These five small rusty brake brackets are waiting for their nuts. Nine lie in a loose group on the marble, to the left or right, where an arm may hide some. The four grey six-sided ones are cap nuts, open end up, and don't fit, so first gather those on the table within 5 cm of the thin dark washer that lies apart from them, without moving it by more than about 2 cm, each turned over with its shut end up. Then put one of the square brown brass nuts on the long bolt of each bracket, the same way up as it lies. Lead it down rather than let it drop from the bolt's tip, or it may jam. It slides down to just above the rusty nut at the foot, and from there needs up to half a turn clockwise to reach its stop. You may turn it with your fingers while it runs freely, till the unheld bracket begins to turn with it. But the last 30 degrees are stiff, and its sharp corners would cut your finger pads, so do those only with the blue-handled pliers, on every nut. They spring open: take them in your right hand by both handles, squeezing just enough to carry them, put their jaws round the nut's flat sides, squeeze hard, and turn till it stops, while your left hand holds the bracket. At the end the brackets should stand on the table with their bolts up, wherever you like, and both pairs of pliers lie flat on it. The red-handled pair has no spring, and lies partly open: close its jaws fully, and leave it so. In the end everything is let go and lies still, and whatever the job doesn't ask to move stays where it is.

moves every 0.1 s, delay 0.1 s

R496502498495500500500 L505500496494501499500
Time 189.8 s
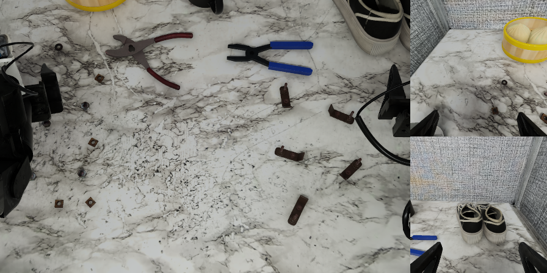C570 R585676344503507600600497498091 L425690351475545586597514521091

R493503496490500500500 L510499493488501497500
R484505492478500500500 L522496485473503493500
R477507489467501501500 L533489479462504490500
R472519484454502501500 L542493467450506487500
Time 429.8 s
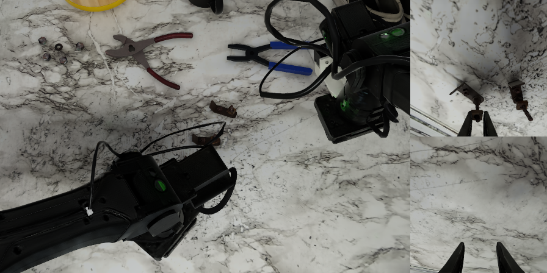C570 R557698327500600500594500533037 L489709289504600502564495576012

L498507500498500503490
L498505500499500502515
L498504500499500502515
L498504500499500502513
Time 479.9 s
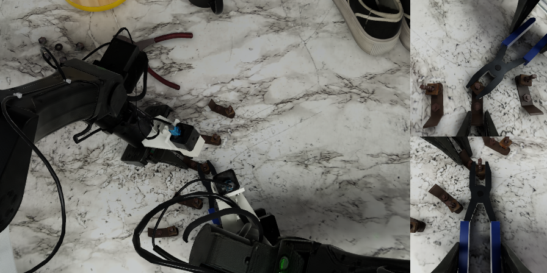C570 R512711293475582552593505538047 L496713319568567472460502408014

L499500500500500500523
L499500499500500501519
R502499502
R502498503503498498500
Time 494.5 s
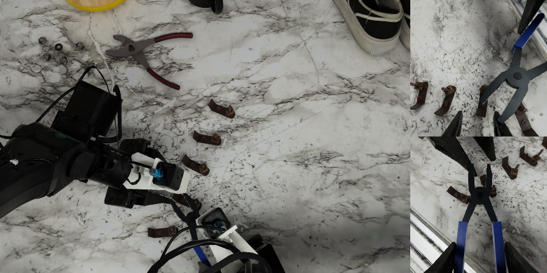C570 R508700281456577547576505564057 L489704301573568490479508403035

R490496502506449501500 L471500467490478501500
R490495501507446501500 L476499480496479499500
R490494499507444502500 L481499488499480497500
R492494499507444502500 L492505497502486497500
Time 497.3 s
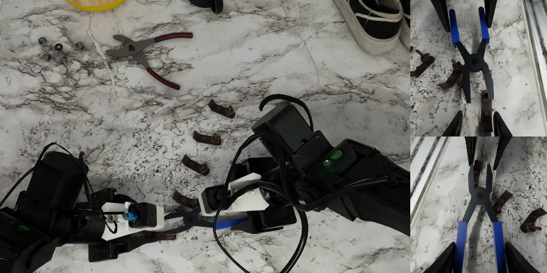C570 R511704296439578490475493597057 L483709290576564510506507400035

hold
R500501500 L499501499
R499501499 L499502499499501501500
L498504498498501501500
R498501498500500500500 L497505497497502501500
L497505496497502501500
L497504495497503501500
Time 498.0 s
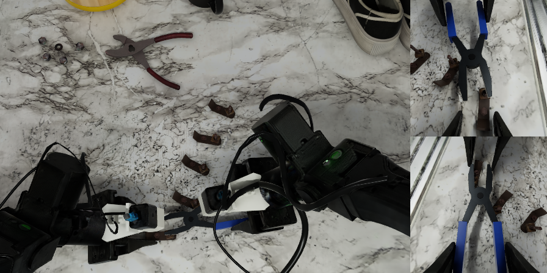C570 R512704296439578489475493597058 L482711289574566507505504400035

L498503495498503501500
L498503495497503500500
L499502497498502500500
L499501498
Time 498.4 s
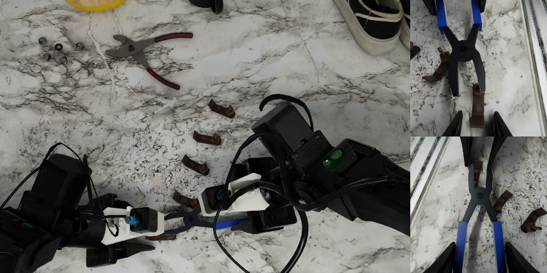C570 R511704296439578489475493597058 L481714287573569504504501400035

L500498499
L500497500
L500497500
L500497500
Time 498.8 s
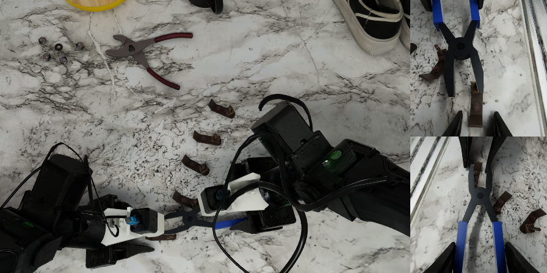C570 R511704296438578490475493597058 L481714287573569503504501400035

R501501499 L500497500
R502501500 L501497500
R502502499 L501497500
R502501499 L501497501
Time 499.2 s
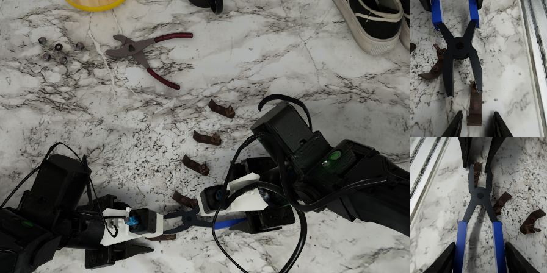C570 R511704296438578490475493597058 L481714287573568502503500400035

R502501500 L501498501
R502501500 L502498502
R502501500 L502498502
R502501500 L501498502
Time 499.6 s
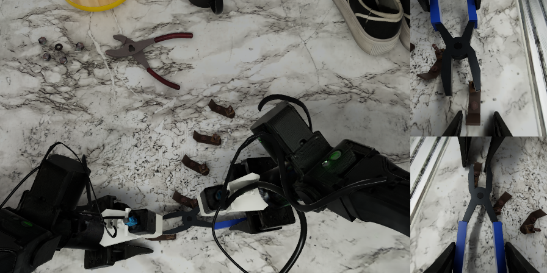C570 R511704296439578490475493597058 L481713287573568502503501400035

R501501500 L501498502
L501498502
L501498502
L501499502
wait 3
R500501499
R500501498500499499500
R499500497
R498500496500498500500
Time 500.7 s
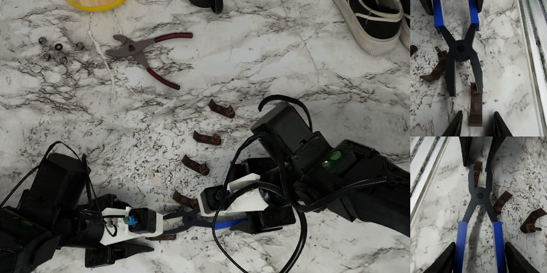C570 R511705296439579490475493597058 L481713287574568503503501400035

R498500497
R498500497
R498500497
R498499497
R498500497
R498500498
hold
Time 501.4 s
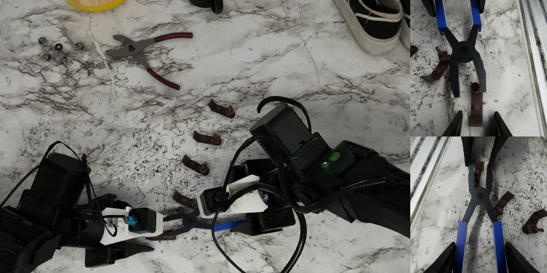C570 R511705296439579489474493596058 L481713287574568503503501400035

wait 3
R500502499499500499500
R500506498498500499500
R501509498497500498500
R502511498497500497500
R502510498497500497500
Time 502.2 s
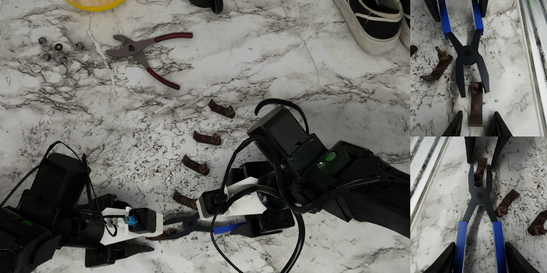C570 R511708295441580487474497596058 L481713287574568503503501400035

R501508498497500498500
R501506499
R500504499
hold
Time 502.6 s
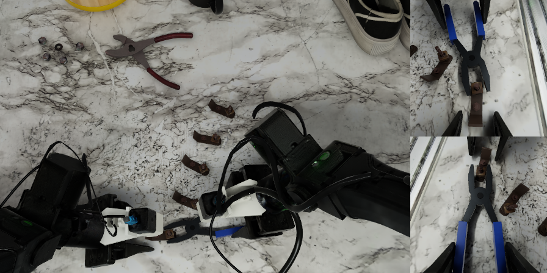C570 R512710294443581485474500596058 L481713287574568503503501400035

hold
hold
hold
R500500500499500500490 L500500500500500500465
L500500500500500500465
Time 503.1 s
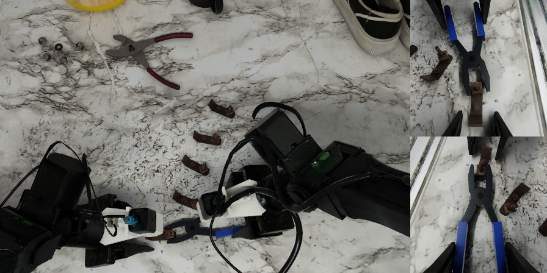C570 R512710294443581485474499596057 L481713287574568503503501400016

L500500500500500500485
R500498500500500500479 L500500500499500500487
R500498500500500500479 L500500500500500500487
R500498500500500500485 L500500500500500500487
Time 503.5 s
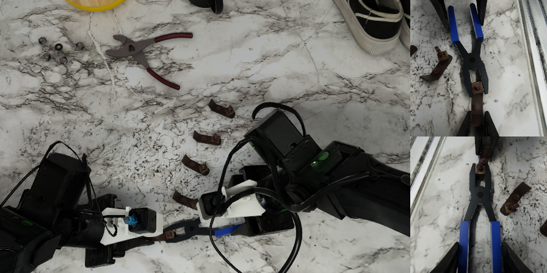C570 R512711294443581485474500596047 L481713287574568502503501400014

R500498500500500500487
R500498500500500500487
R500498500500500500487
R499498502500502500490
R498498504500503500490
R497497505500508500490
R497497506500512500490
R498497502501516501490
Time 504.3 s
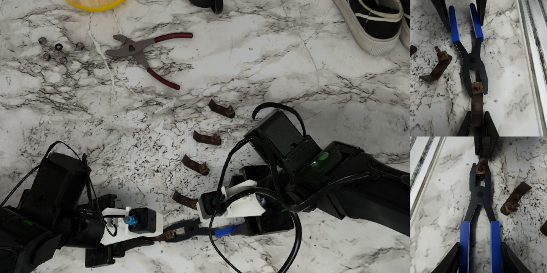C570 R512711294443581484476502597047 L481713287574568502503501400014

R499497499502519501490
R499497498504521501490
R499497497503522500490
R499497497503523500490
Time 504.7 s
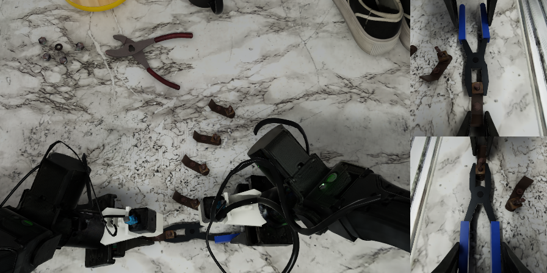C570 R513711290442581493491502600046 L481713287574568502503501400014

R499498497502523501490
R499498498502524501490
R499498498502524501490
R498498495502521501490
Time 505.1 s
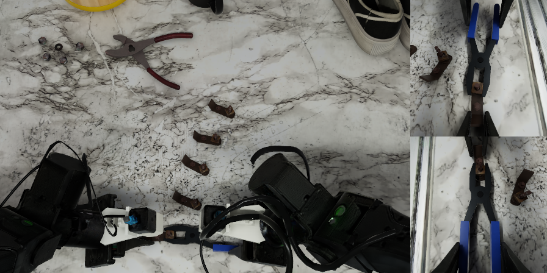C570 R513710286442582503509502600046 L481713287574568502503501400014

R498499493503519501490
R497499493503515501490
R497499493502510502490
R497499497502507502490
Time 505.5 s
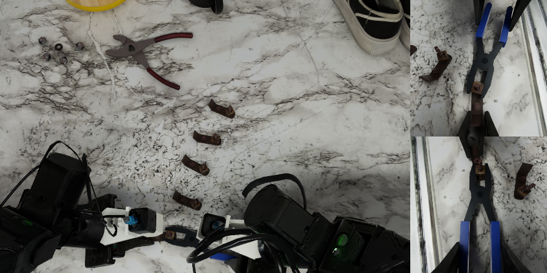C570 R512710282444582512522501597046 L481713287574568502503500400014

R498499499501504502490
R498499500502502502490
R498499501502502502490
R498499501502501502490
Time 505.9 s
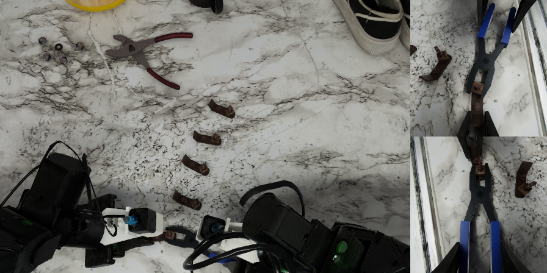C570 R512710282444582513524501597046 L481713287574568502503500400014

hold
R499499501
R498499501
R499498501
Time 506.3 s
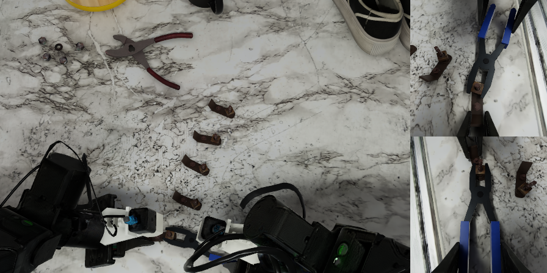C570 R512711282443581514525500597046 L481713287574568502503500400014

R499498501
R499498501
R499498501
R499498501
R499498501
R499498501
R499498501
R499498501
R499498501
R499498501
R498498501
R498499501
R499499501
R499499501
R499499501
R499499501
R499499503500508500490
R500499505500516500490
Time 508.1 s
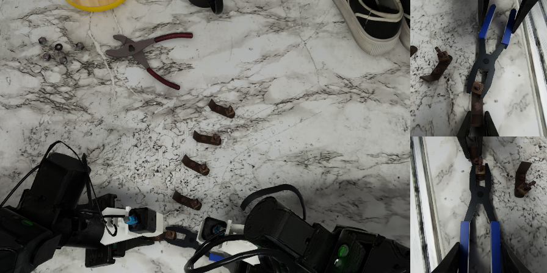C570 R512711282443581515526500597046 L481713287574567502503501400014

R500499501500520500490
R500499498500522501490
R499500497500523501490 L500500498
R499500496501523501490 L500500498
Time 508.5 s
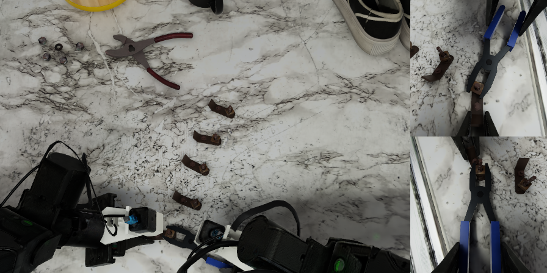C570 R511710279446581522539501592046 L481713288574568503503501400014

R499500496501523500490
R498501496501523500490
R497501497500523499490 L499502499
R496501497500523498490 L498502500
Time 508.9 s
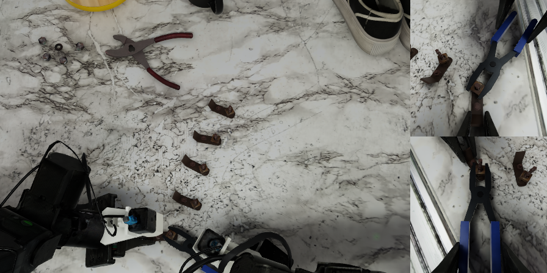C570 R509710274449580531554502584046 L481713287574567502502501400014

R495501496501521498490 L499501501
R493501494501519498490
R492500495502515499490
R492499496502511499490 L500500502
